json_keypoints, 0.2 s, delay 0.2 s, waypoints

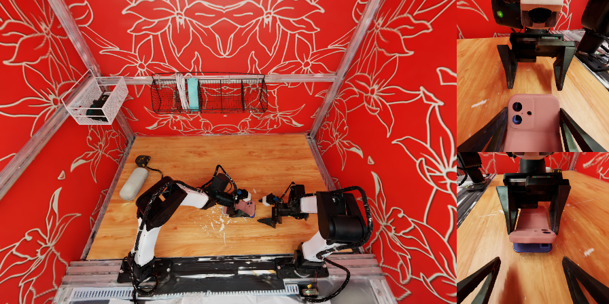R 224 -172 33, 17 89 -43, 98 -18 1, 93. L 237 -112 40, -17 -89 -42, -98 19 0, 74. Camera -131 -14 866, 65 -1 -76, -2 -100 0
{"right": {"points": [203.3, -278.3, 85.0, 168.2, -161.5, 32.8, 279.3, -182.3, 34.0]}, "left": {"points": [257.8, -4.4, 89.9, 191.2, -102.6, 39.6, 283.7, -120.4, 40.0]}}

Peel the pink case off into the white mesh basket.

{"right": {"points": [206.4, -261.6, 71.3, 172.5, -144.5, 19.1, 283.3, -166.9, 19.1]}, "left": {"points": [257.9, -4.7, 90.7, 211.8, -106.7, 40.1, 263.8, -116.6, 40.3]}}
